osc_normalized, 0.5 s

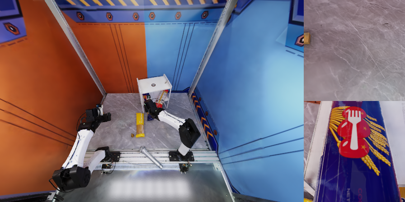R 401 -39 209, 82 19 -54, 25 -97 3, 59. L 284 345 211, 72 10 -69, 14 -99 0, 87. Camera -127 -67 890, 65 0 -76, -1 -100 -1

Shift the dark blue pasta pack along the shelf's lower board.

[-0.001, 0.001, -0.003, -0.006, 0.005, -0.001, 0.61, 0.000, 0.000, 0.000, 0.000, 0.000, 0.000, -0.80]
